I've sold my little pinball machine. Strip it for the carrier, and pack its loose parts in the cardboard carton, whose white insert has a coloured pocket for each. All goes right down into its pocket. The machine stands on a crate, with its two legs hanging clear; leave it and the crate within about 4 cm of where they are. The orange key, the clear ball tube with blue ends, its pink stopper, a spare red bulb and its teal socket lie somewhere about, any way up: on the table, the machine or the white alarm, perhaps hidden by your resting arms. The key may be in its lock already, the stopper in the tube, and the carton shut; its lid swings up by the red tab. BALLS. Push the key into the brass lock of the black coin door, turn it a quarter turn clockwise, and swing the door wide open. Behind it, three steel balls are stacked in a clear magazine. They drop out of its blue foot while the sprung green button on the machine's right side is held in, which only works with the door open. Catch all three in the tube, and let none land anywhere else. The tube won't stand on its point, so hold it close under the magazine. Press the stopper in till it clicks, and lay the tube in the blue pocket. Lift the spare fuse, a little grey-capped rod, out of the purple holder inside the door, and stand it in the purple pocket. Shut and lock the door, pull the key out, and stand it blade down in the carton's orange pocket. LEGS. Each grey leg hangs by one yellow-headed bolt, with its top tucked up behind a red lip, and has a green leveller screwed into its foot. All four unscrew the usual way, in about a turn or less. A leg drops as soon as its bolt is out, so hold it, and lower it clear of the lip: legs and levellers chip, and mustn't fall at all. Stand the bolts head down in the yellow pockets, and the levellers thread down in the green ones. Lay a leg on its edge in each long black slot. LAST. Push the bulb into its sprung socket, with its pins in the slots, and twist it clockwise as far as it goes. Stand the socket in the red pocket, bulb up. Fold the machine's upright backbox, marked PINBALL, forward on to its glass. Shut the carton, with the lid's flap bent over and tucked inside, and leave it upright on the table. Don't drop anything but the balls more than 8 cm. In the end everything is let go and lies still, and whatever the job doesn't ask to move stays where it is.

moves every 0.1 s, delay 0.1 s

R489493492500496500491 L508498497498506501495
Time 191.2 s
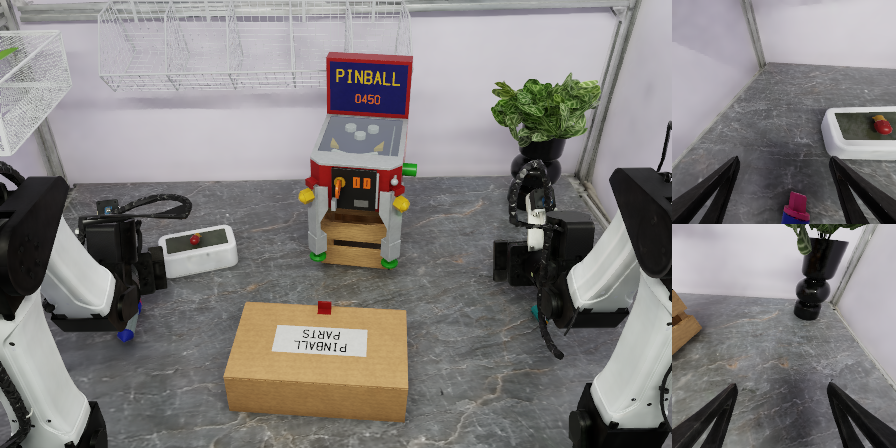C536 R581654441510536593599494492091 L412658434463543582592508538091

R479486484499493501491 L516496495496511502495
R471480478500490501495 L522494493495515503500
R467476476500488501491 L525491492495518504494
R467482474497488501491 L528494491494520504494
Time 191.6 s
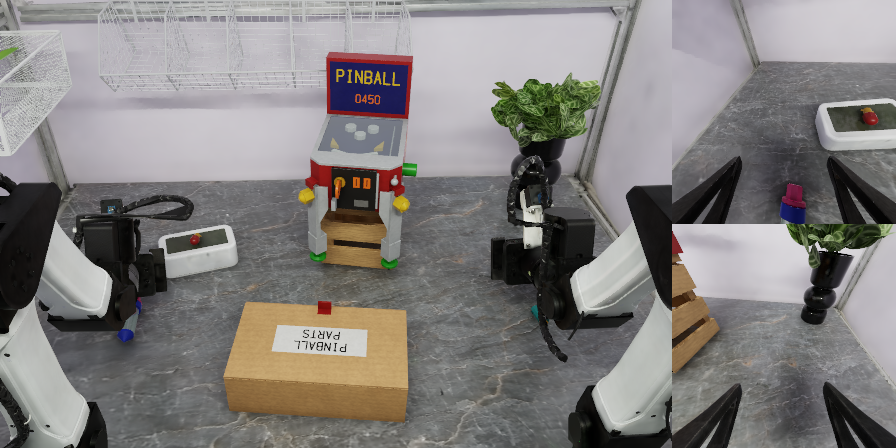C536 R574647436502532595600495499079 L415656432470545584595510529084

R469490473494488501495 L528497490493520504500
R469492472494488501492 L529498490493520504495
R469493471493488501492 L530498490492521504495
R470493472493489501500 L529498490492520504500
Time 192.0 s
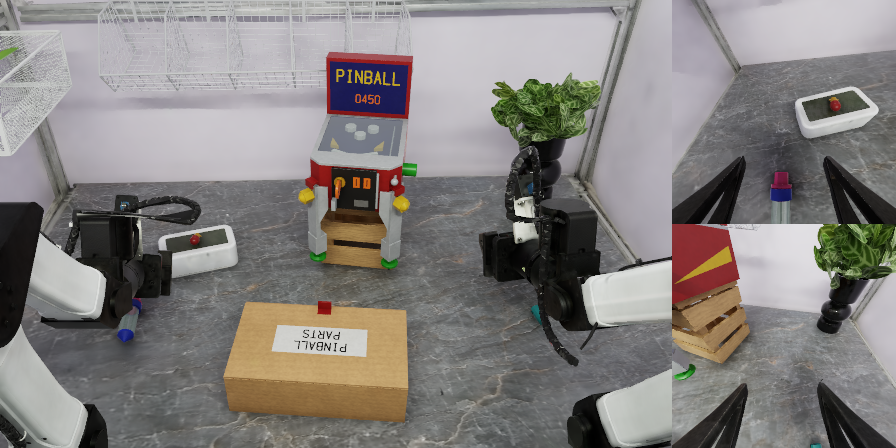C536 R565640430492532594599496510070 L422654430482548586598513513078

R470489472494489501492 L529496490493521504495
R470485474495490501492 L530493491494521504495
R471481476496490501495 L529489494495521504500
R472477477497491501491 L530486495496521504495
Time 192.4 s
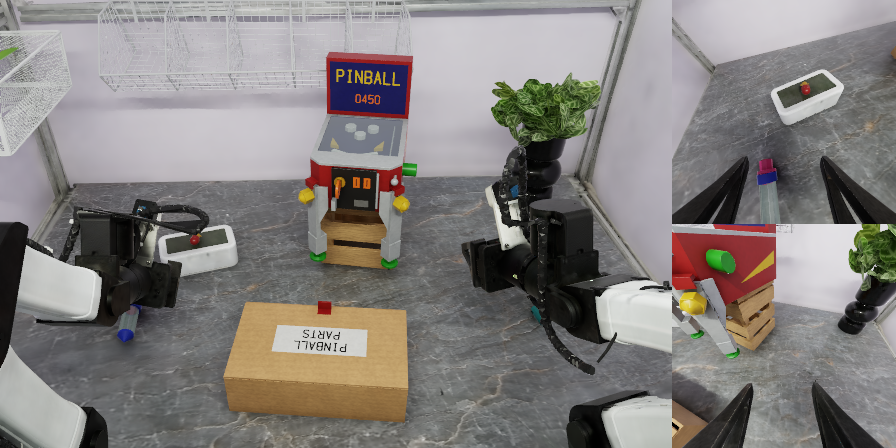C536 R554637420478536591597498525060 L429656425496555583598517494072

R474477476497492501491 L530486494496521503495
R476478477497493501495 L529487493496521503500
R476477477497493501492 L529487492495521503494
R476476477498493501492 L530486492495521503494
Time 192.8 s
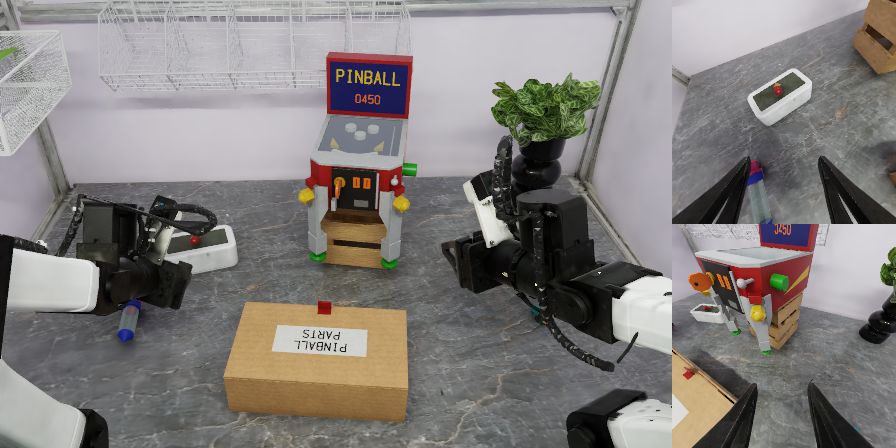C536 R544630413466537586593499537050 L436654423509560580595519475067

R477476478498493501495 L529486492496521503500
R488481486499497501500 L532485489495523503495
R498487495 L535486487494526504495
R504492500500503501500 L539484485494528504493
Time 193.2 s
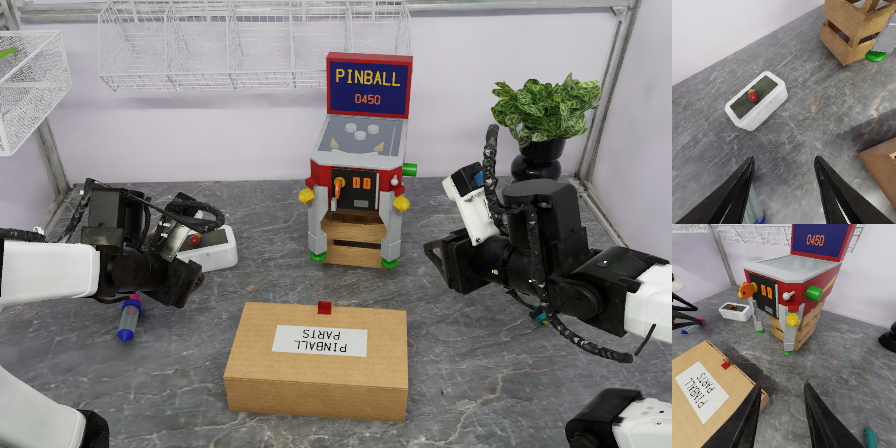C536 R536626406458540582589500545044 L445651420523566571587519454058

R503491500 L540485484493529504495
R502489501502502502500 L539488482492529504492
R501488501502502502500 L538491481491529504494
R500488501502501502500 L538492479490530504492
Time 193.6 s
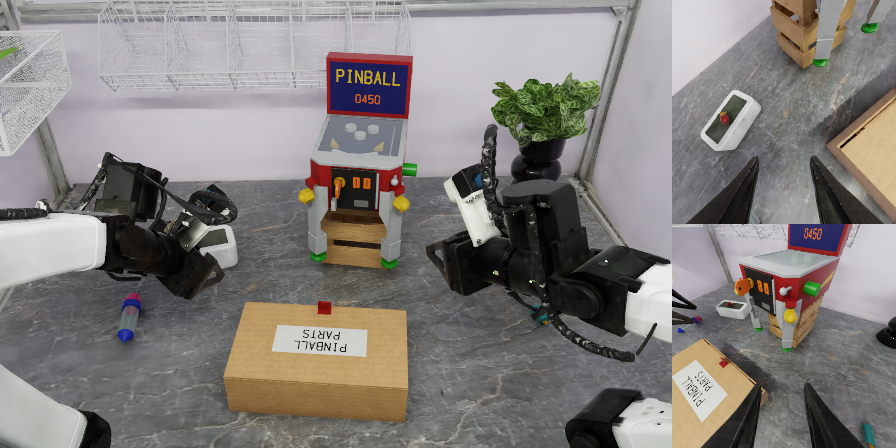C536 R537626406460540582590500544044 L456647417538572559571519432048

R500490500 L538491478490530504495
R500495500 L538490478490530504493
L537490477490529504495
L536490476490529504492
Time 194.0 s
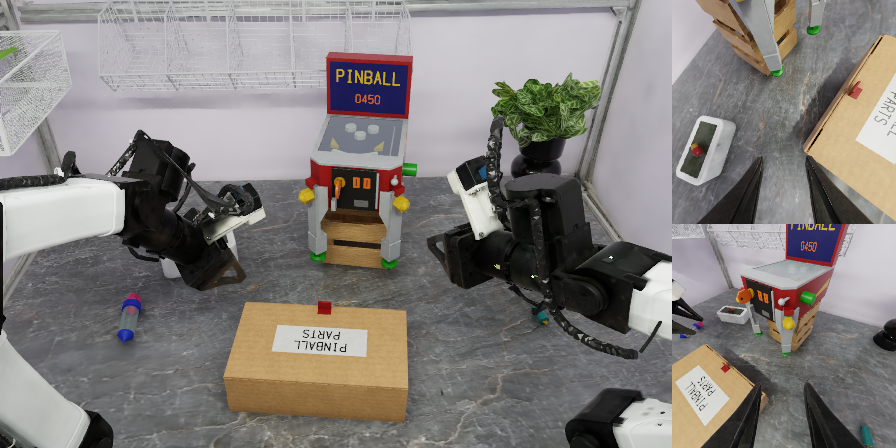C536 R537623406460538583590501543044 L466645413547577543551516416041

L535490475489529503495
L532490475490527503492
L528491476490525502495
L523492477491521502500
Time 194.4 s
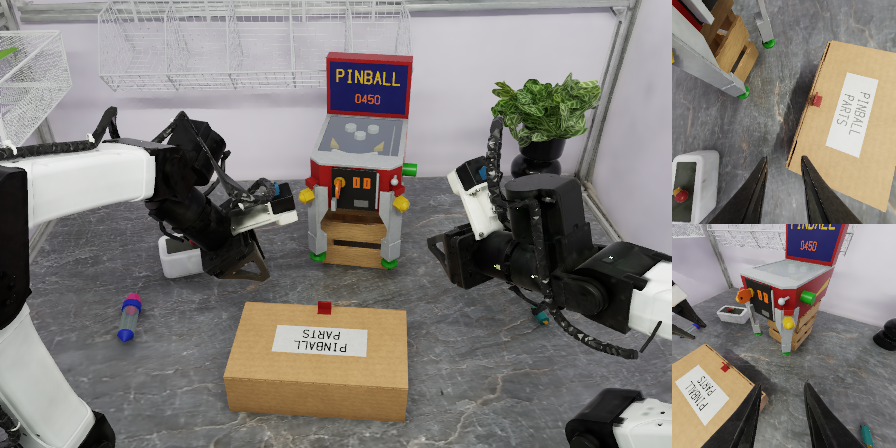C536 R537623406460538583590501543044 L476642409551583523527511404031

L515494482493515501500
L512494483494513500495
L511494485494511500495
L513492487494511499500
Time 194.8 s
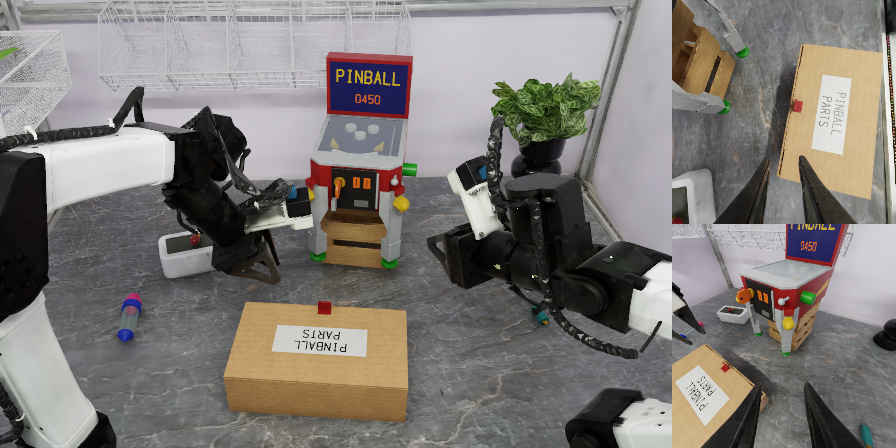C536 R537623406460538583590501543044 L480642406551585512513506401027

L514492488495511499500
L513493488495510499500
L512493488495510499500
L512493488494509499500
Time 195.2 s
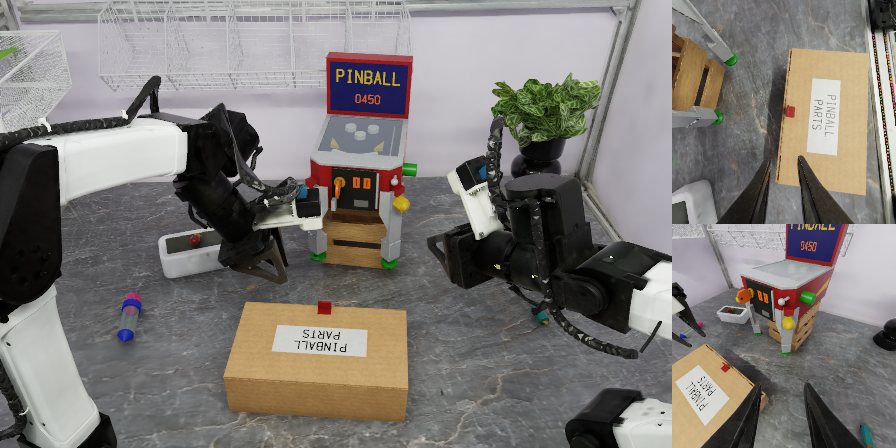C536 R537623406460538583590501543044 L483641405550586506505504400025

L509493489495507498500
L506494490496505498500
L504494490496504498500
L504494492497503497500
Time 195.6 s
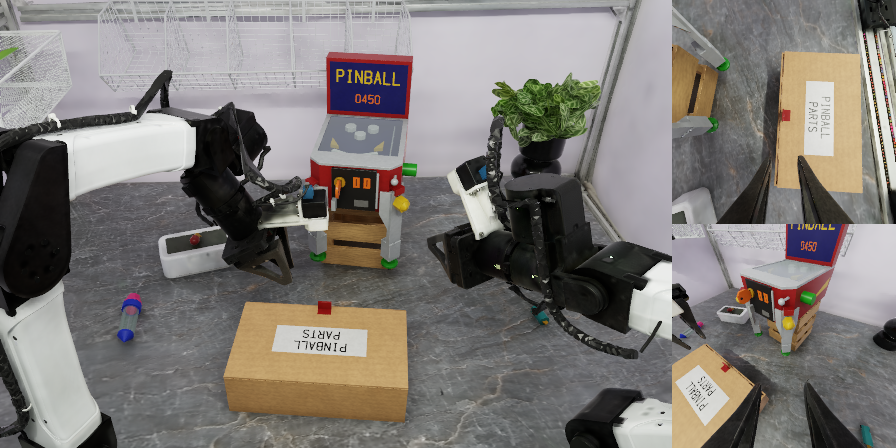C536 R537623406460538583590501543044 L484640404550587502500502400025

L505494493497503497500
L505494493497503497500
L504494494498502498500
L503496496498502498500
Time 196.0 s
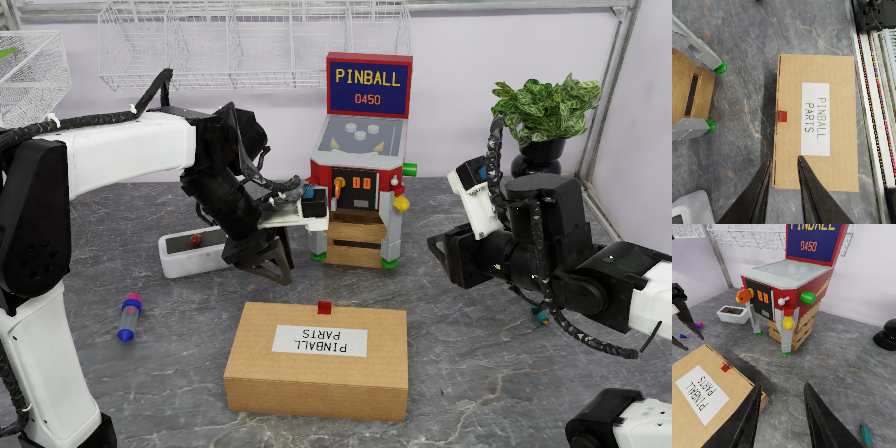C536 R537623406460538583590501543044 L485640403551586500499501400025

L502499497
hold
hold
hold
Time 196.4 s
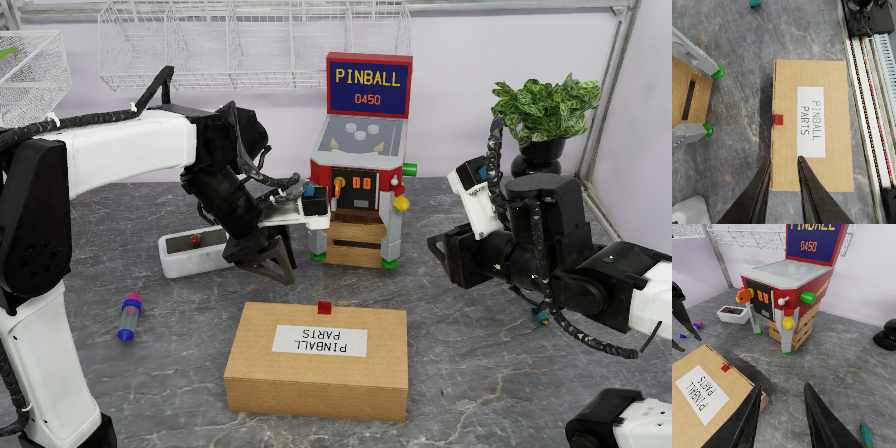C536 R537623406460538583590501543044 L485639402552585498497499400025

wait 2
L506508506
L510515509501501501500
L514519512
L511514511
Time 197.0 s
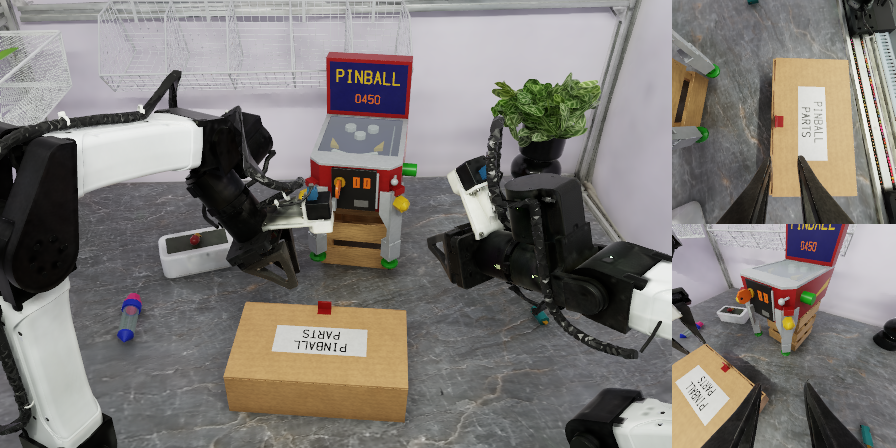C536 R537623406460538583590501543044 L487642402552586496496497400025

L509510509
L507509508503499500500
L507511506
L506514504
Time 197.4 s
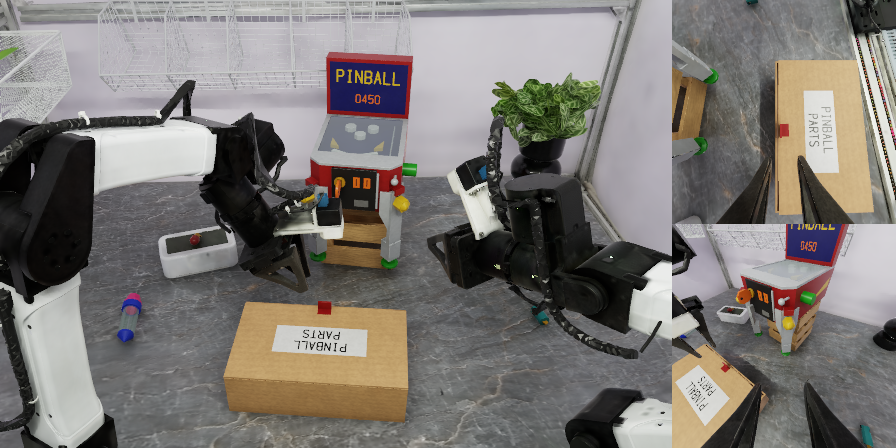C536 R537623406460538583590501543044 L490644404552585496494499400025

L505514503
L503514502
L502515502
L502516502
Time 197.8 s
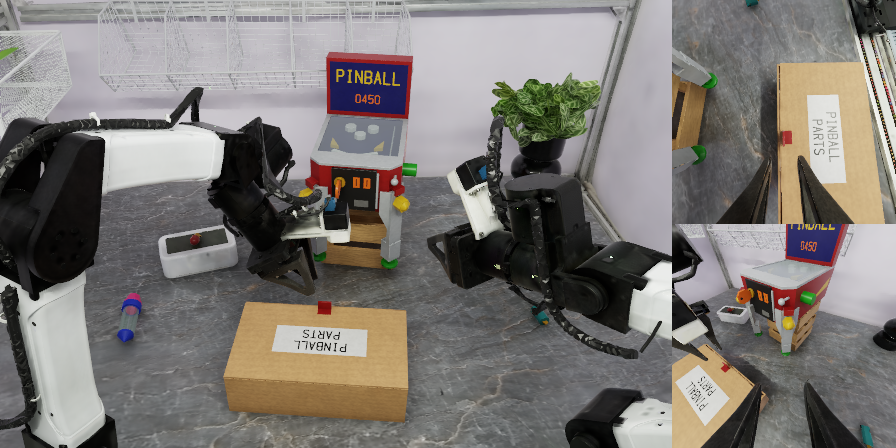C536 R537623406460538583590501543044 L493647404553585496493500400025

L501514502
L499511501
L497509501
L497508501
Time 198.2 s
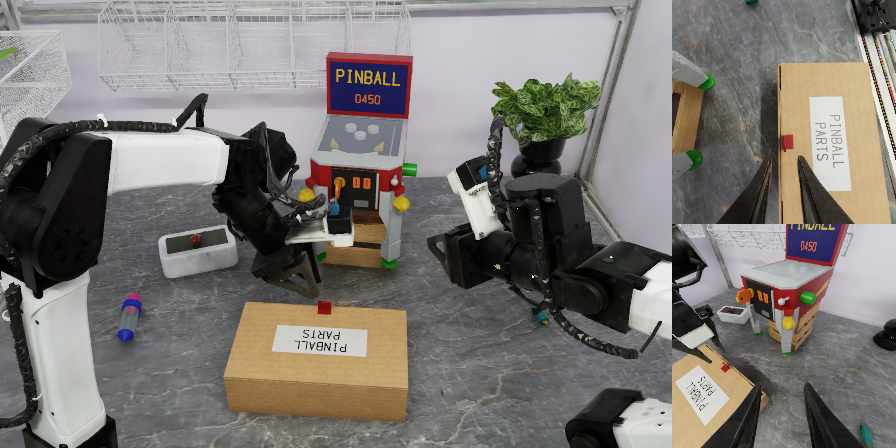C536 R537623406460538583590501543044 L494648405553585496493500400025

L496508500
L496508500
L497507500
L498504501
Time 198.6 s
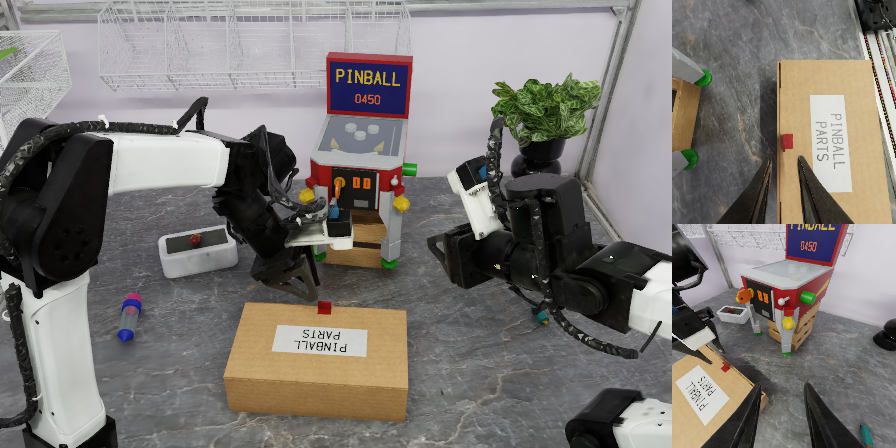C536 R537623406460538583590501543044 L493650404552585496494499400025

L499501502
hold
hold
hold
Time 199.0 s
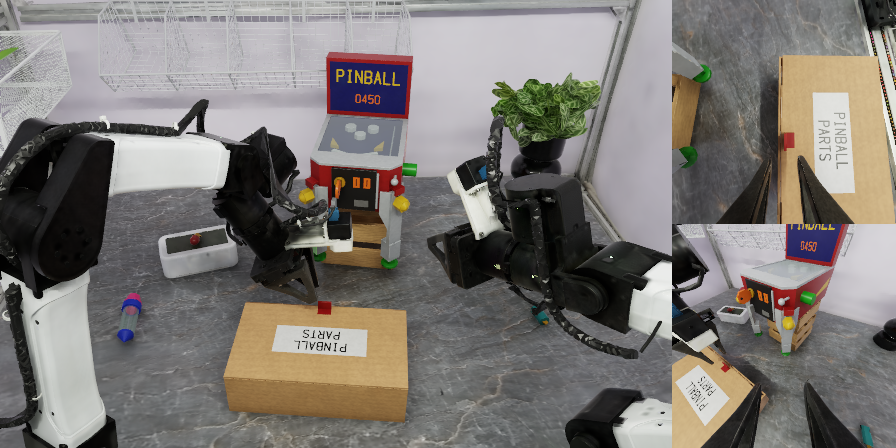C536 R537623406460538583590501543044 L493650405551586497495500400025

hold
L501502499
L503504499
L503505499
L505506499
L505508499
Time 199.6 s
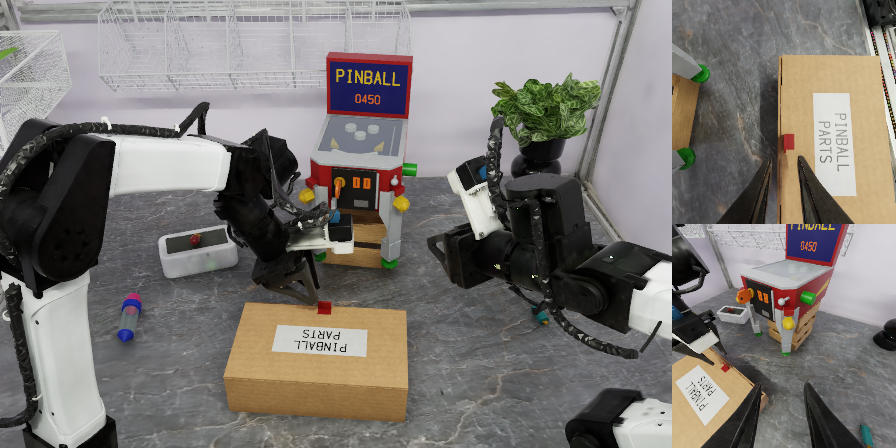C536 R537623406460538583590501543044 L493651405551586498495500400025

L505509499
L505510499
L505510500
L505509500
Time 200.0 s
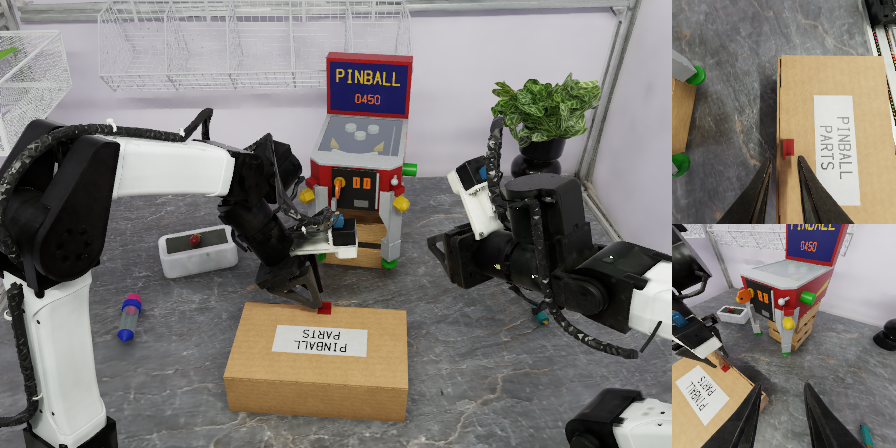C536 R537623406460538583590501543044 L495653404551586498495500400025

L505510500
L505510500
L504510500
L503507500
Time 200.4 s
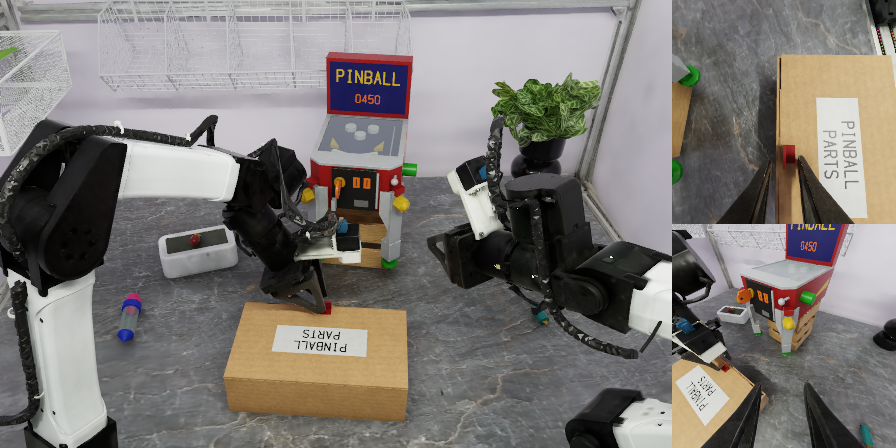C536 R537623406460538583590501543044 L496655404551586498495500400025

L502505501
L501503500
L501503500
L501503500
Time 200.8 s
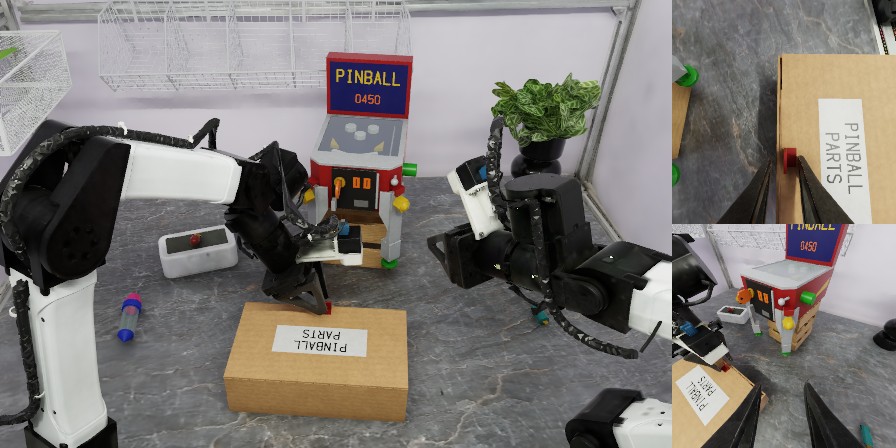C536 R537623406460538583590501543044 L496656404551586498496500400025

L501503500
L501503500
hold
hold
hold
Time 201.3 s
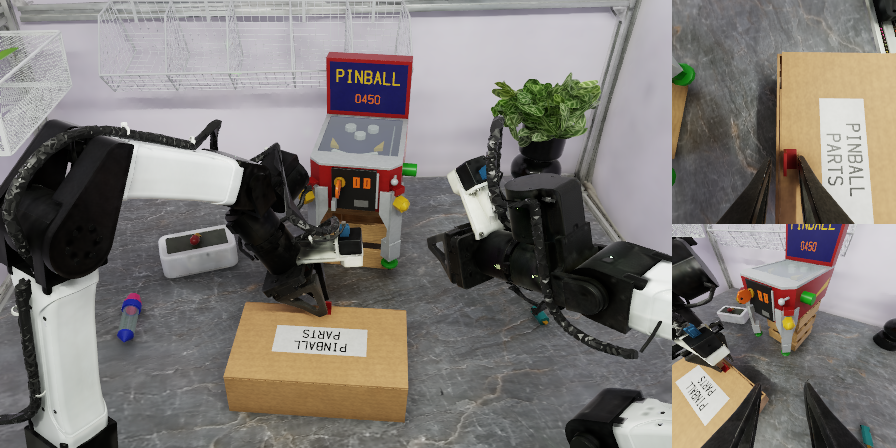C536 R537623406460538583590501543044 L496657404551586497496500400025

L500500500500500499495
L500500500500500499495
L500500500500500499494
L500500502501500499494
L500500502501500499494
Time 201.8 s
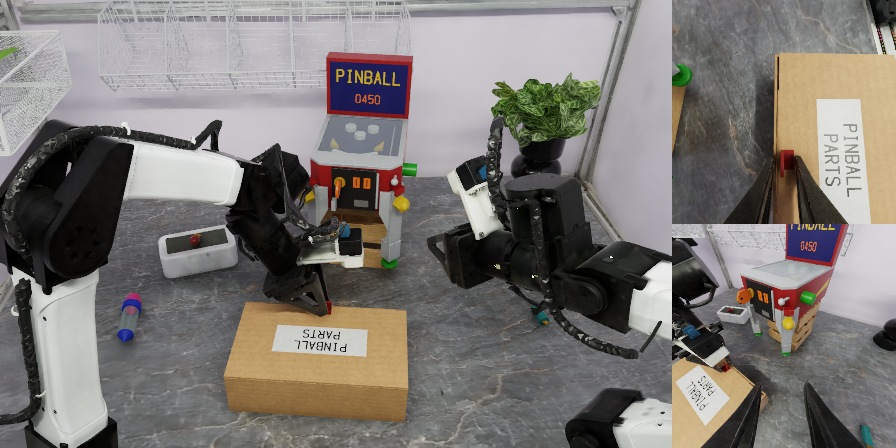C536 R537623406460538583590501543044 L497656403552586496495498400017

L500500503501500500494
L499500503501500500494
L499500503501499500495
L499500502501499501495
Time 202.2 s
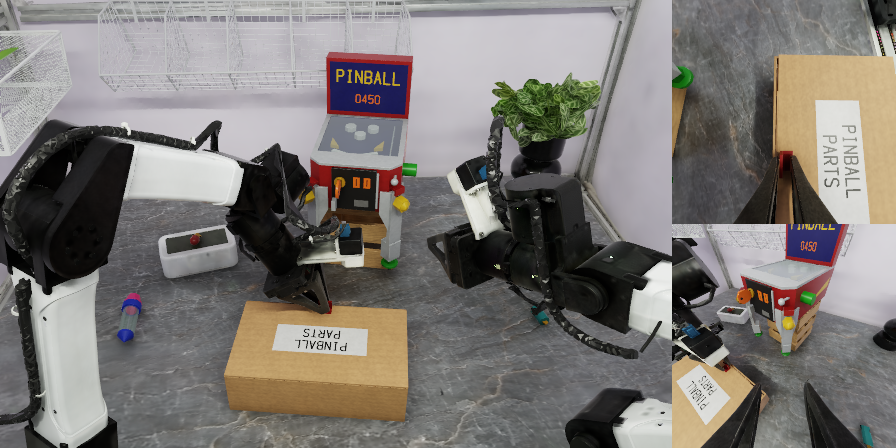C536 R537623406460538583590501543044 L497656404552585497495500400008

L499500498499500501495
L498501497
L498500498
L499500498
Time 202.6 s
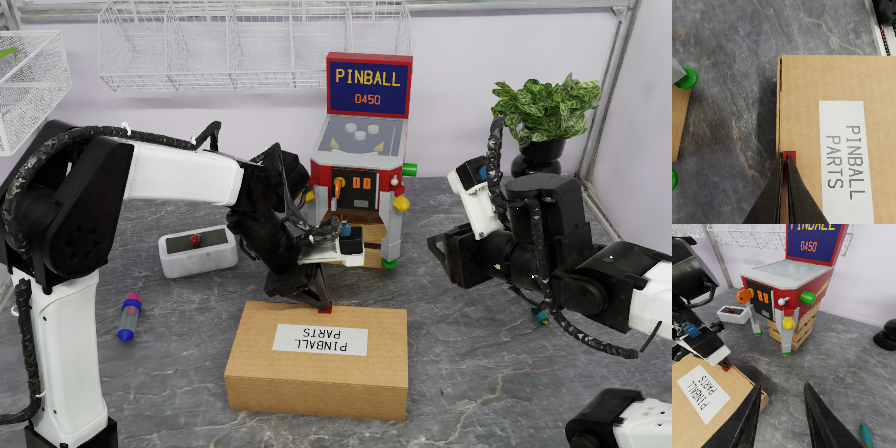C536 R537623406460538583590501543044 L497656405552585498495500400003

L499500497
L499500498499500501507
L499500498
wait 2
L499493499506500499500
L499486498512500499500
L498479497517500498500
L499474496521500498500
L500473496523500498500
L500474495522500498500
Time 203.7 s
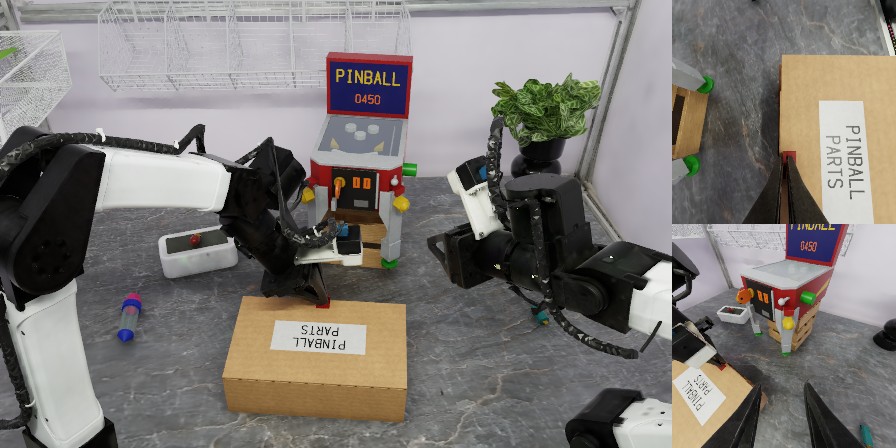C536 R537623406460538583590501543044 L496651403553584512496516401003

L500475494522500498500
L500476493522500498500
L499476492522500497500
L499477491522500497500
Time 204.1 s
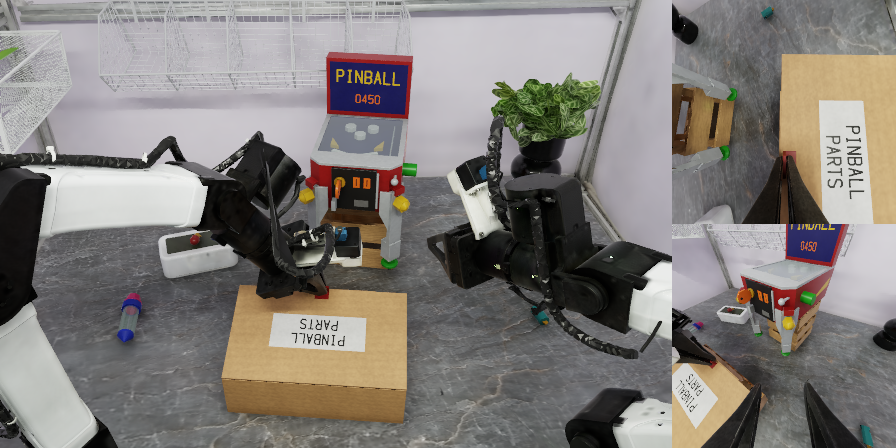C536 R537623406460538583590501543044 L496645402554580527496534406003

L499478490522500497500
L499479490522500498500
L499480489522500498500
L499481488522500498500
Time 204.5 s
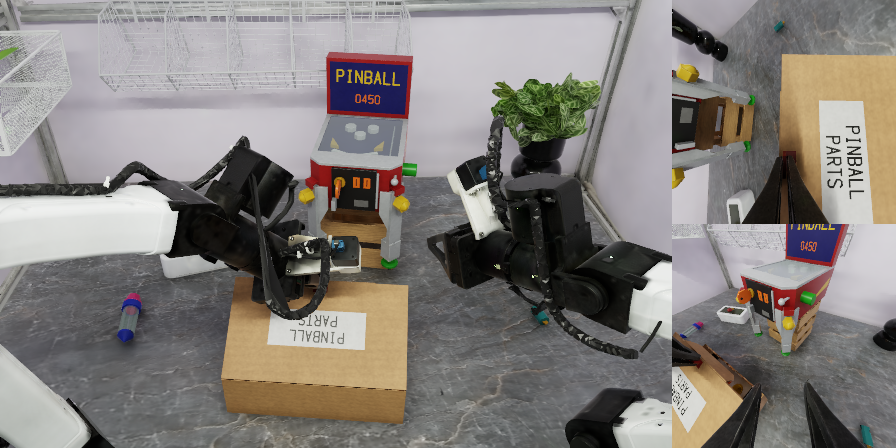C536 R537623406460538583590501543044 L496639398555571543497553415003

L499482487522500498500
L499483487522500498500
L499489492516500498500
L500494497510501499500
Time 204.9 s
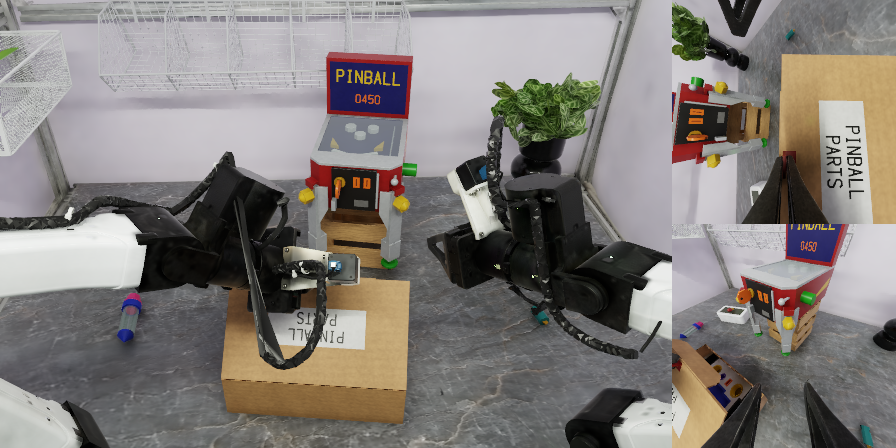C536 R537623406460538583590501543044 L495633394557559558499571429003

L500497500506501499500
L501498501504501499500
L501498500504501499500
L501498500504501499500
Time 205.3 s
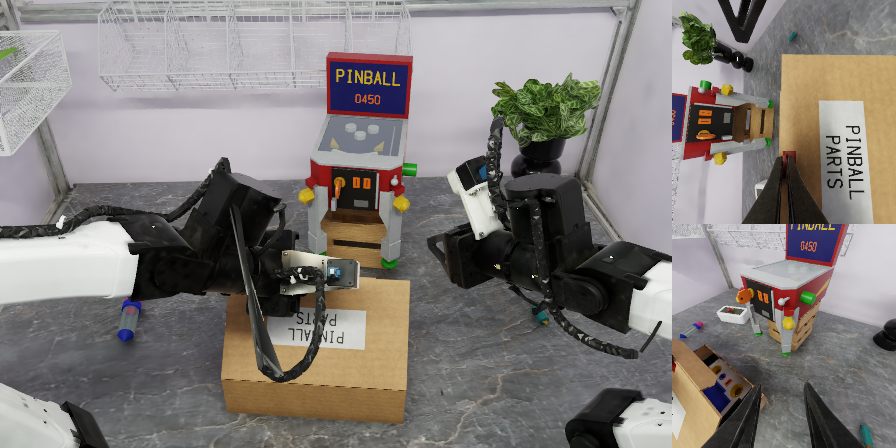C536 R537623406460538583590501543044 L495633394557558558499571430003

L501498500504501500500
L501498501503501500500
hold
hold
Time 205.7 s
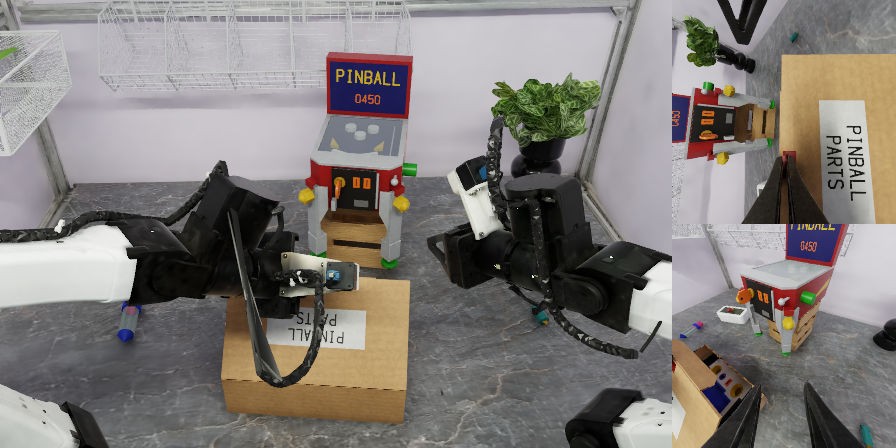C536 R537623406460538583590501543044 L496633394557557559499573432003

hold
L500499500501500500515
L500499500501500500515
L501498500500499499510
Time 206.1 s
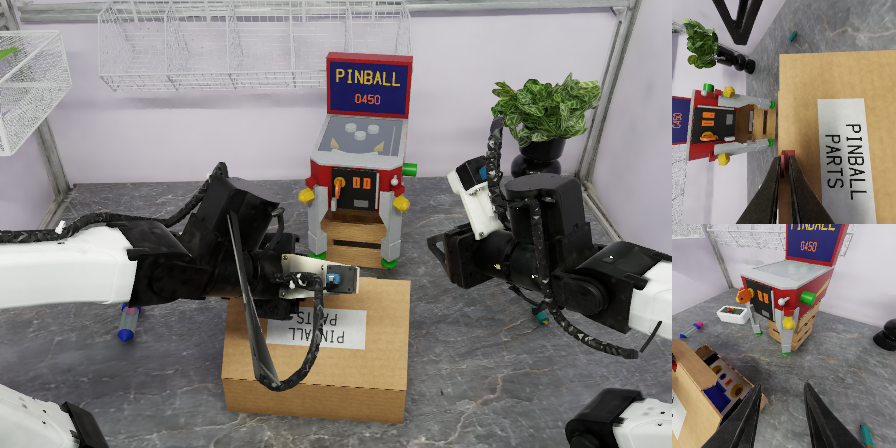C536 R537623406460538583590501543044 L495634394557557559496574433017

L502494501499499497500
L502494501499499497500
L502494501499499497500
L495489494499499497500
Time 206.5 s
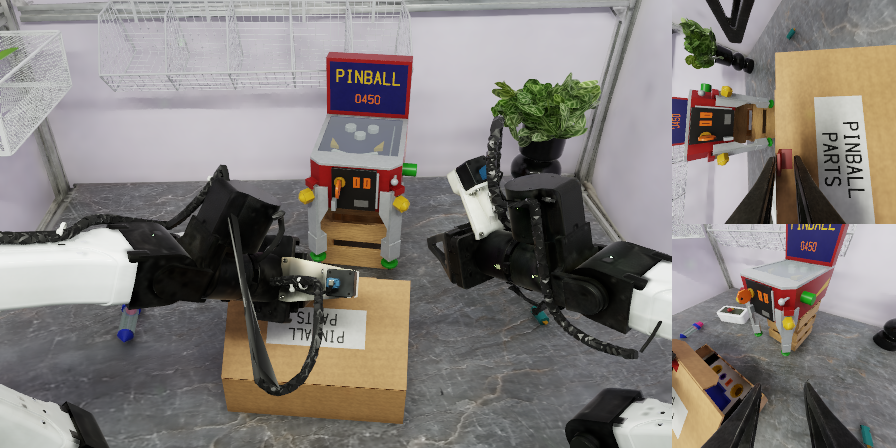C536 R537623406460538583590501543044 L495634394557557560495574433018

L489483487498499497500
L482476491492495500500
L478473498486492503500
L477475507480490506495
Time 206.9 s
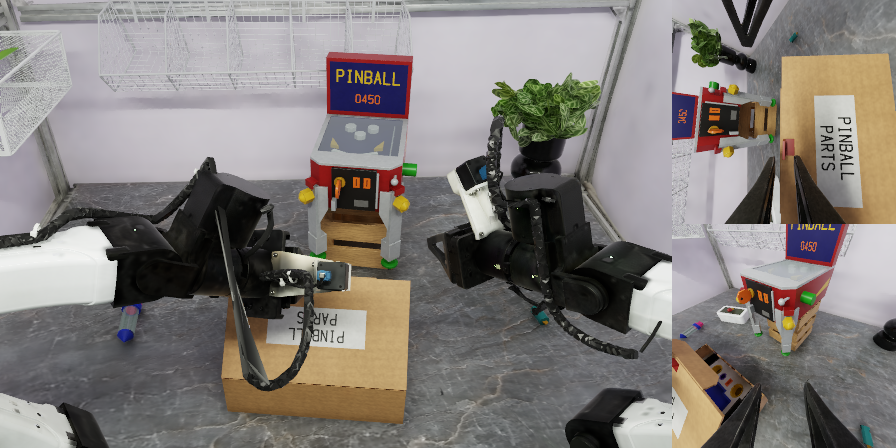C536 R537623406460538583590501543044 L493628392557557560499573432018

L475486508476489508495
L474500504472490510500
L474506500470492510500
L474508498469492510495
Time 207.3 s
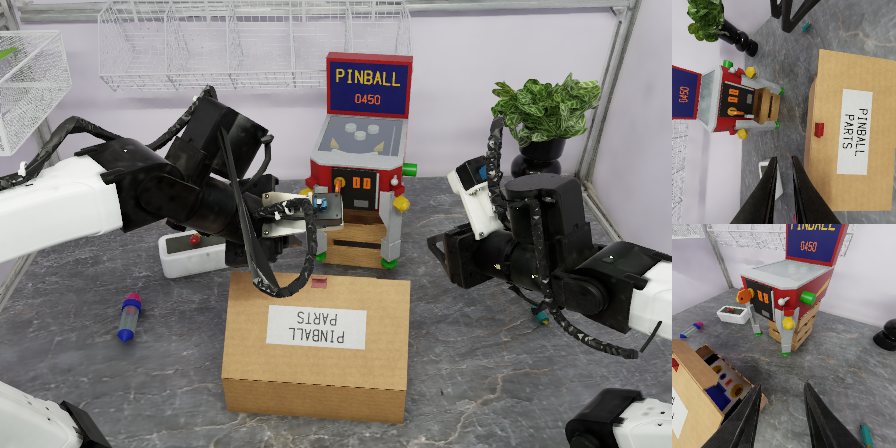C536 R537623406460538583590501543044 L488618398547568556506561421014

L475508497470492509495
L476511496470492508500
L476513495470491508500
L476516495470491507500
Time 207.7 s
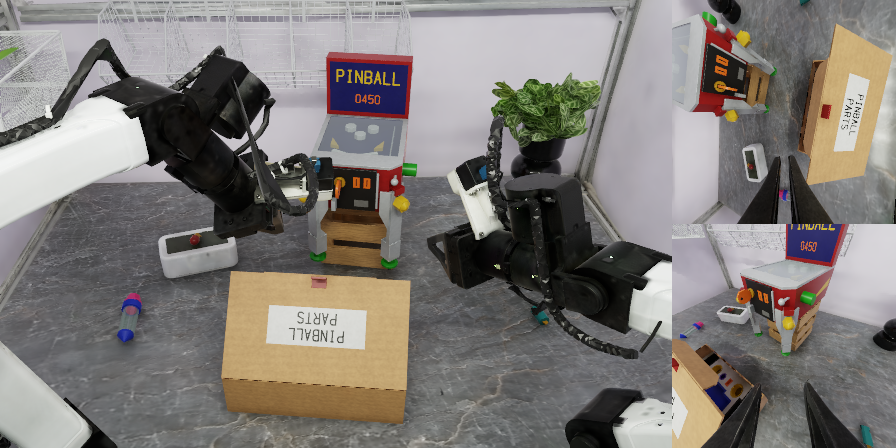C536 R537623406460538583590501543044 L481618402536583542511541409007

L477517495470491507500
L477522495470491507495
L477525495470491506495
L483528491476493504500
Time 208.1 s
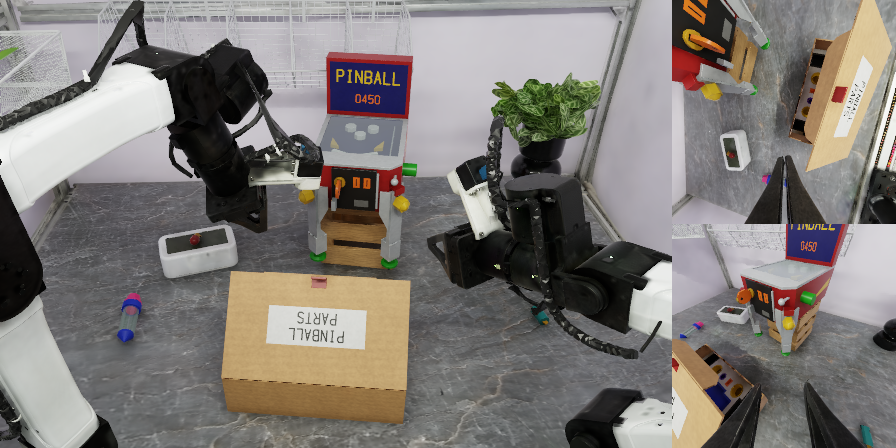C536 R537623406460538583590501543044 L474623406525595521521517404000

L489526487483496502500
L495522485489499500500
L497521487491499500500
L498517491493499499500
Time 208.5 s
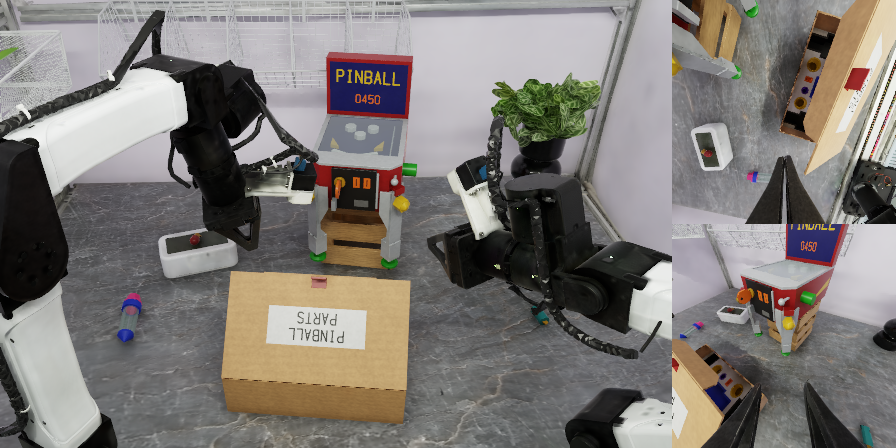C536 R537623406460538583590501543044 L472630405521597512524507403000

L498512494495499498500
L498512494495499498500
L498512494495499499500
L498512494495499499500
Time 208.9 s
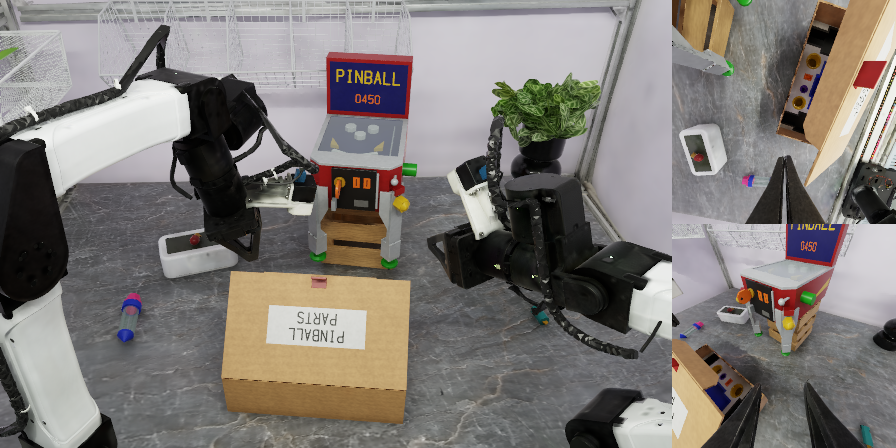C536 R537623406460538583590501543044 L472633405521597510524505403000

L498511494495499499500
L498509493495499499500
L497506493495499499500
L497505493495500499500
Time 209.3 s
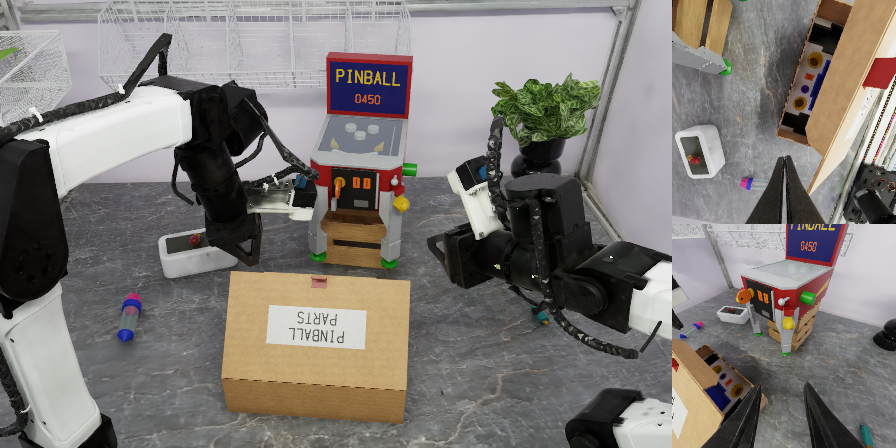C536 R537623406460538583590501543044 L472635405521597511524505403000

L497504492495500499500
L497504492495500499500
L497504492495500499500
L497504492495500499500
